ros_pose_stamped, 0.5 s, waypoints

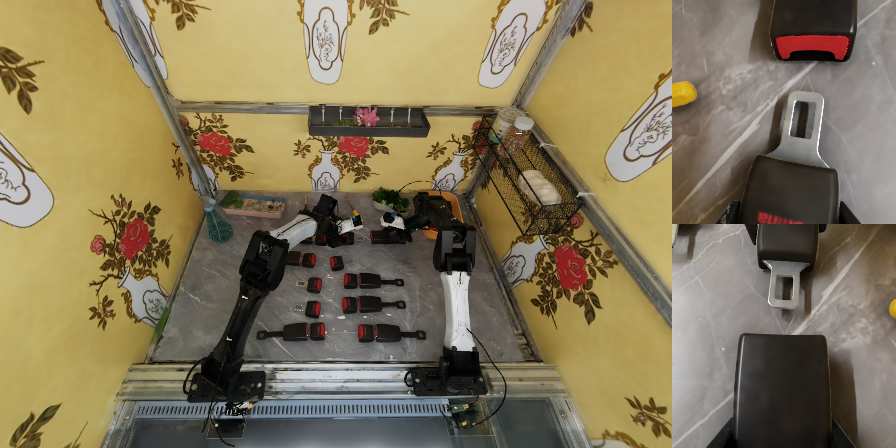R 504 -201 18, 0 75 -67, 100 3 3, 48. L 499 -41 24, 23 -58 -78, -97 -16 -17, 52. Camera -137 26 899, 63 -3 -78, -3 -100 1
right_pose: {position: {x: 0.5039, y: -0.2008, z: 0.0181}, orientation: {x: -0.630, y: -0.661, z: -0.295, w: 0.283}}
right_gripper: {position: 0.0477}
left_pose: {position: {x: 0.4992, y: -0.0408, z: 0.0245}, orientation: {x: 0.700, y: -0.631, z: 0.299, w: 0.147}}
left_gripper: {position: 0.0518}

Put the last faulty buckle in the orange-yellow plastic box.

right_pose: {position: {x: 0.5023, y: -0.1945, z: 0.0209}, orientation: {x: -0.621, y: -0.664, z: -0.297, w: 0.291}}
right_gripper: {position: 0.0303}
left_pose: {position: {x: 0.4938, y: -0.0452, z: 0.0247}, orientation: {x: 0.701, y: -0.629, z: 0.296, w: 0.162}}
left_gripper: {position: 0.0684}
